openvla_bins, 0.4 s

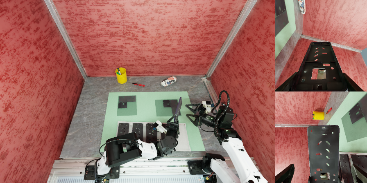R 302 117 757, -71 -32 63, 29 68 67, 94. L 226 167 749, 42 -74 53, -28 -66 -70, 74. Camera 883, -2 -61 -79

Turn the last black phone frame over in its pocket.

128 128 129 128 128 128 254 128 128 128 128 128 128 182
